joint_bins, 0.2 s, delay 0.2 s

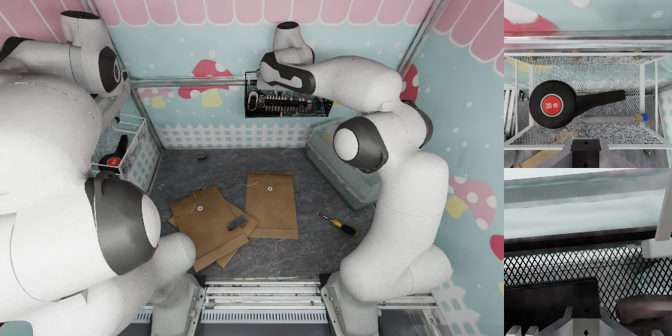R joints 10 29 11 -74 -10 111 74, 701 -85 379, 17 -2 -99, -10 -99 0, 0. L joints 30 -26 -11 -124 9 103 -26, 405 467 477, -1 24 -97, 100 -2 -1, 0. Camera -127 37 887, 63 0 -78, 0 -100 -1

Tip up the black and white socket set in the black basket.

128 128 128 129 128 127 127 0 128 128 128 128 128 128 128 0
